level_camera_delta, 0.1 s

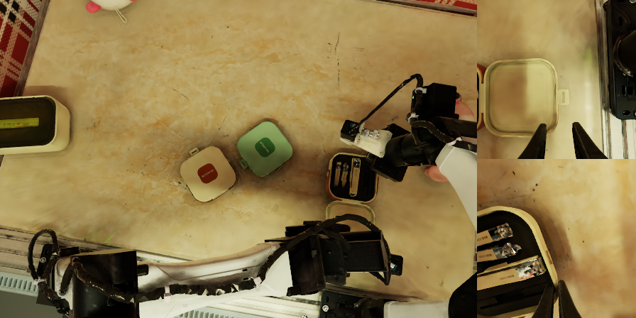R 298 709 134, -14 99 7, 44 0 90, 4. L 200 664 -65, 48 88 -8, -16 0 -99, 25. Camera 750, 0 98 18, 100 0 0

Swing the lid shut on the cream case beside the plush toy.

R499498500500500501496 L500500500500500500501
